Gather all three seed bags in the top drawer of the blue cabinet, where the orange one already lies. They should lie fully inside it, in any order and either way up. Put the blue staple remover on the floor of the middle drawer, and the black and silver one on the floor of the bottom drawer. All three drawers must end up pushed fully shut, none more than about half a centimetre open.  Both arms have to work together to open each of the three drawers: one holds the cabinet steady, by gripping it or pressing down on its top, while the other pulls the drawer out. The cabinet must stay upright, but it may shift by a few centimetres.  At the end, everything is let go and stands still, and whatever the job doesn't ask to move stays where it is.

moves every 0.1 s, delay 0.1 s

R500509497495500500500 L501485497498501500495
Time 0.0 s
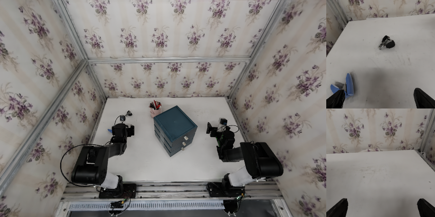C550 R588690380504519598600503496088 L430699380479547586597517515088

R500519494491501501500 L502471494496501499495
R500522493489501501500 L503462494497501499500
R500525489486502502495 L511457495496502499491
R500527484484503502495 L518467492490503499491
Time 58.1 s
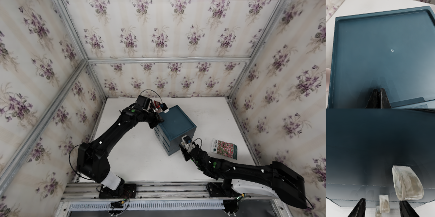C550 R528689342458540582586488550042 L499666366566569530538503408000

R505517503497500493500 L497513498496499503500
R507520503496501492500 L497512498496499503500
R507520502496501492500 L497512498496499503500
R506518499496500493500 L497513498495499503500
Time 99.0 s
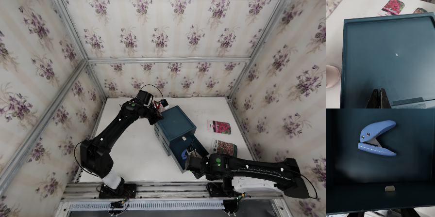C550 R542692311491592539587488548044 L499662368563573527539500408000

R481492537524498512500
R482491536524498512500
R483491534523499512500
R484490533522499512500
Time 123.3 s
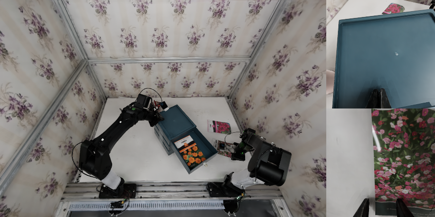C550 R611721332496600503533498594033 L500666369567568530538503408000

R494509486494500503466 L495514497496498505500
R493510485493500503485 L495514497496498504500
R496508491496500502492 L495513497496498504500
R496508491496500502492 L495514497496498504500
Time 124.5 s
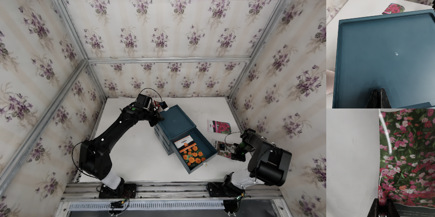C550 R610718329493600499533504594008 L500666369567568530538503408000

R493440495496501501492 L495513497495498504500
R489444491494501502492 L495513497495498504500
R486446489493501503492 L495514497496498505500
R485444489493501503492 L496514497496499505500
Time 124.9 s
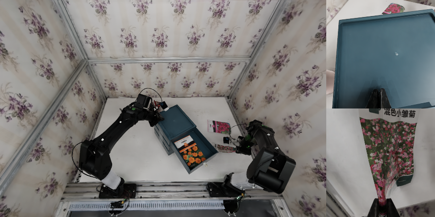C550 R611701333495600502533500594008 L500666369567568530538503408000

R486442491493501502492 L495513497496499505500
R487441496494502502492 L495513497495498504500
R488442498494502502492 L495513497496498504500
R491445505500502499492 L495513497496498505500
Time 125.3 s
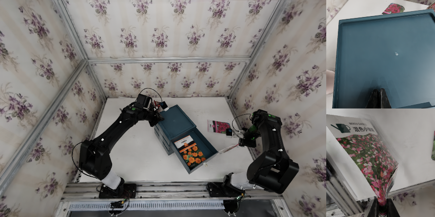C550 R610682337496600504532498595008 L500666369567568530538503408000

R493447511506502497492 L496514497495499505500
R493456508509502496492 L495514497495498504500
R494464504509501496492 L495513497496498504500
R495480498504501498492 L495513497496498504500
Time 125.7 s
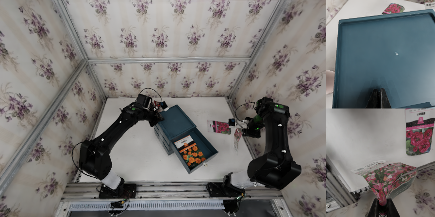C550 R609666343500599514532487594008 L500666369567568530538503408000

R495487494 L496514497496499505500
R496491493 L495513497496498505500
R496493493 L495513497496498504500
R496493494 L495514497496498504500
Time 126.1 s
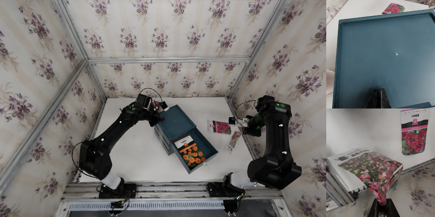C550 R609664344501599516532484594008 L500666369567568530538503408000

R497493494 L495513497496498504500
R498493494 L495514497496498505500
R499495496 L495514497496498505500
R500498498 L495514497495498504500
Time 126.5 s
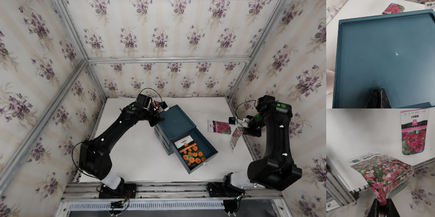C550 R608662343501599517532484593008 L500666369567568530538503408000

L495513497496498504500
L496514497496498505500
L495513497496499505500
L495514497496499505500
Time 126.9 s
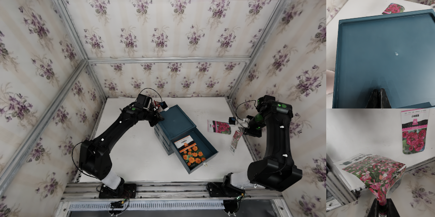C550 R608662342502599517532484593008 L500666369567568530538503408000

L495513497496498504500
L495513497496498504500
L495514497496498504500
L495514497496498505500
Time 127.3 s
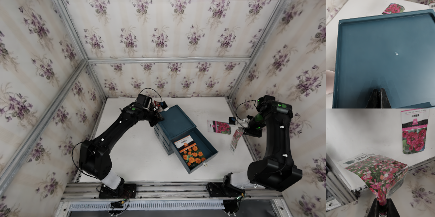C550 R608662342502599517532484593008 L500666369567568530538503408000

L495514497496498505500
L495513497495498505500
L495513497495498504500
L495513497496498504500
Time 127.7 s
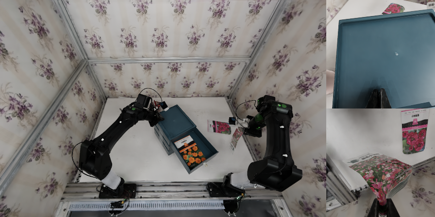C550 R608662342502599517532484593008 L500666369567568530538503408000

R493493504503505499492 L495513497496498504500
R486485506507510499492 L495514497496499505500
R470469512513513500492 L495514497496498505500
R460456514519515501492 L495513497496498504500
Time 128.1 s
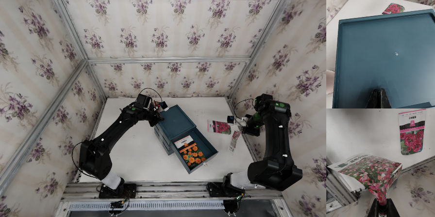C550 R605660344503598519535481592008 L500666369567568530538503408000

R453446515523516504492 L495513497496498504500
R452445513523516508492 L495514497495498505500
R454447513521517513492 L496513497496498504500
R455450515519516516492 L495513497496498504500
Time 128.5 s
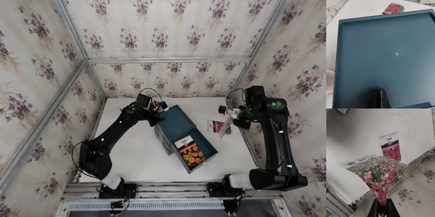C550 R588643350502591540542463583008 L500666369567568530538503408000

R456454515516514518492 L495513497496498504500
R456458516513512519492 L495514497496499505500
R459467511509511519492 L495514497496499505500
R462472506507511519492 L495513497496498504500
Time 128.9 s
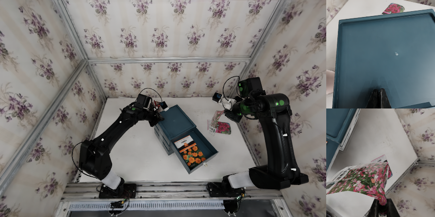C550 R573627355491582557555456571008 L500666369567568530538503408000

R464480497503511520492 L496513497496498504500
R464483492501512521492 L495513497496498504500
R463489487498511522492 L495513497496498505500
R463492484496511522492 L495513497496499505500
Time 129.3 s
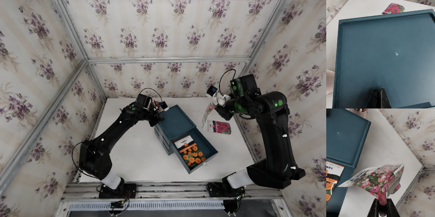C550 R560621353480577560566465566008 L500666369567568530538503408000

R463494482494510521492 L495513497496499504500
R463494480493510521492 L495513497496498504500
R467502483490510518492 L496514497495498505500
R470509486488510515492 L496513497496498504500
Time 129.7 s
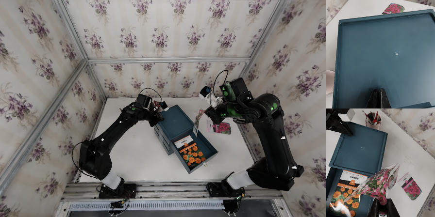C550 R547620346469577556574483565008 L500666369567568530538503408000

R479524495485511508492 L495513497496498504500
R485536501483510503492 L495514497496499505500
R493543501483510499492 L495513497496499505500
R497543496484508497492 L495513497496498504500
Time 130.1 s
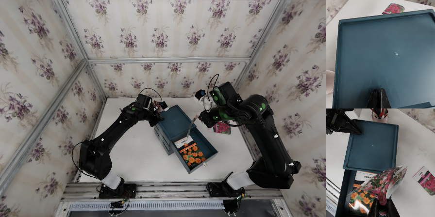C550 R541628344470583546580496559008 L500666369567568530538503408000

R503535485488506498492 L495514497496498504500
R507527476491504500492 L495514497496498505500
R510520467494503502492 L495514497495498505500
R511514464496503504492 L495513497495498504500
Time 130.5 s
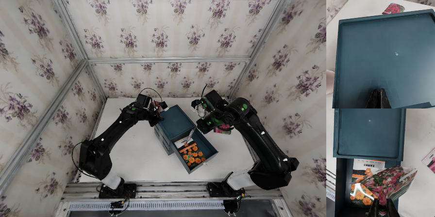C550 R543642339479592533584500555008 L500666369567568530538503408000

R507518465495503502492 L495514497495498505500
R503525469493503500492 L495514497496498505500
R498533474490504497492 L495513497496498504500
R495537477488504495492 L495513497495498504500
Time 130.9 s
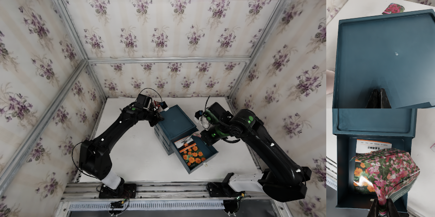C550 R546648327480594527584502554008 L500666369567568530538503408000

R489537480488505494492 L495514497495498504500
R485537481488505493492 L495513497496499505500
R479538485488505491492 L496513497496499505500
R475539488489506490492 L496513497496498504500
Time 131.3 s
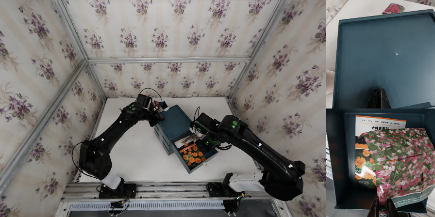C550 R543660320489598514585502553008 L500666369567568530538503408000

R481527494493505494492 L495513497495498504500
R480526493497505498492 L495514497495498505500
R479527491499504502492 L496513497496499505500
R482523492500503502492 L495513497496499505500
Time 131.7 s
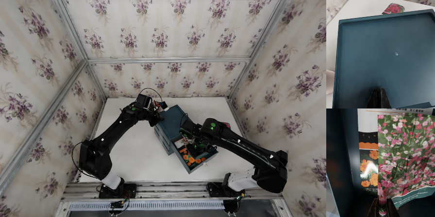C550 R537669317498600506586499551008 L500666369567568530538503408000

R489521492499502500492 L495513497496498504500
R494519492499501498492 L495513497496498504500
R498516492 L495513497496498505500
R499511495 L495513497495498505500
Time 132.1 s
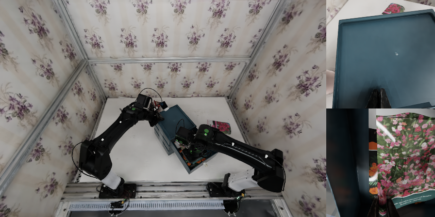C550 R533675314498600505586499551008 L500666369567568530538503408000

R500506499500501500517 L495513497495498504500
R501505500500501500517 L495514497496498504500
R501505500500501500514 L495513497496498504500
R501505500 L495514497496498505500
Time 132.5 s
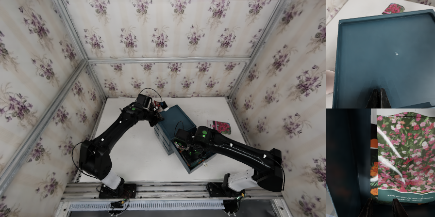C550 R533676313499600505586498551024 L500666369567568530538503408000

R501504500 L495514497496499505500
L495513497496498504500
R503480504501500502500 L495513497496498504500
R506459507502500504500 L495514497495498505500
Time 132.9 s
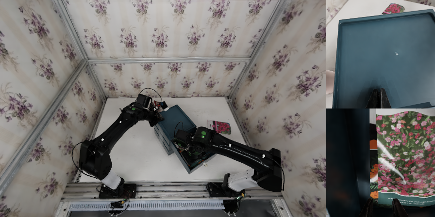C550 R533677313500600505586498550024 L500666369567568530538503408000

R509444512506500510500 L496514497495498505500
R513442515509499514500 L495513497496498504500
R516464508507498509500 L495513497496498504500
R512479503504497504500 L495514497496499505500
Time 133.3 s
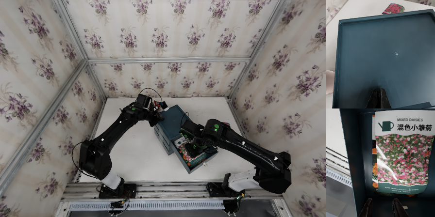C550 R534662317488599512588505548024 L500666369567568530538503408000

R506492500501497500500 L495513497496499505500
R502496501 L495513497496498504500
R501497502 L495513497496498504500
R500496502 L495514497495498505500
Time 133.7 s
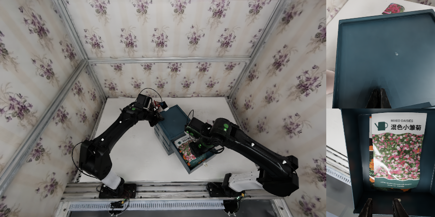C550 R536660317486598513587506549024 L500666369567568530538503408000

R500497502 L495513497496498505500
R500498501 L495513497496498504500
L495514497495498504500
L495514497495498505500
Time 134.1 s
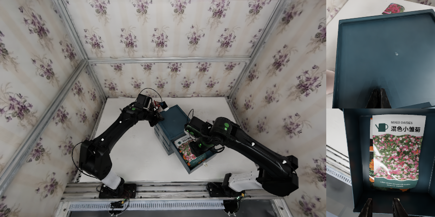C550 R536659317486598513586506550024 L500666369567568530538503408000

L495514497496499505500
L496513497496499504500
L495513497496498504500
R503500504501497500500 L495513497496498504500
R506501507501493499500 L495514497495498505500
R514501516502490499500 L495514497495498505500
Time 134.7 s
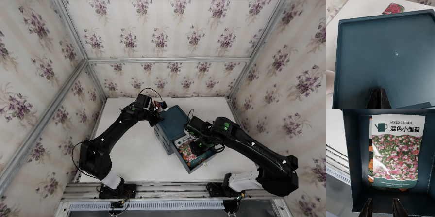C550 R537659318486598513586505551024 L500666369567568530538503408000

R521501521502487498500 L495513497496498504500
R527502526502485498500 L495513497496498504500
R529502527502484497500 L495514497496498505500
R529503526502483497500 L495514497495498505500
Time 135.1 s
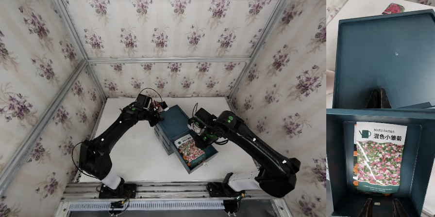C550 R544659327488598515583502556024 L500666369567568530538503408000

R529503526502482497500 L495514497495498505500
R528504526501482497500 L495513497496498504500
R526504528501482497500 L495513497496498504500
R525504529501482497500 L495514497495498504500
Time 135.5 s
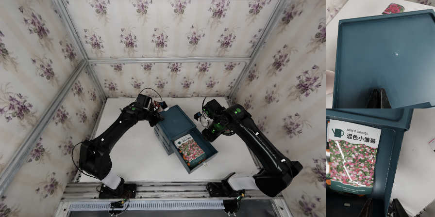C550 R555660336490598515577498564024 L500666369567568530538503408000

R525504529501482497500 L495513497496498505500
R515503519501485498500 L496513497496499505500
R514506520502485499500 L495513497496499504500
R516508522503485499500 L495513497496498504500
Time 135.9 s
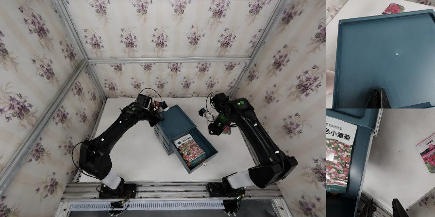C550 R565661345492599513569495572024 L500666369567568530538503408000

R513507520503489500500 L495513497496498505500
R517512523503489499500 L496514497495499505500
R518515524503488499500 L495513497496498504500
R514514518502490499500 L495513497496498504500
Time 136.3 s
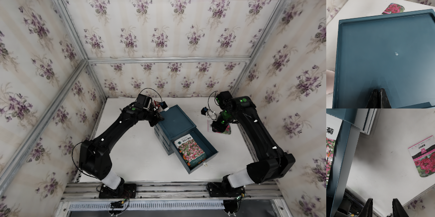C550 R571663351493599515562492578024 L500666369567568530538503408000

R517520518501489499500 L495513497496498504500
R519525517501488498500 L495513497496498504500
R514521513501490499500 L495514497496498505500
R518524515501490499500 L495514497496498505500
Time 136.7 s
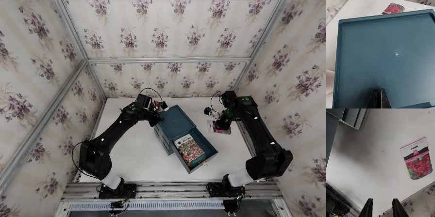C550 R578668356494599516556490583024 L500666369567568530538503408000

R519525517501488498500 L495513497496498504500
R513522513500490499500 L495514497496498504500
R517525514500490498500 L495514497496498504500
R519526515500489498500 L495514497496498505500
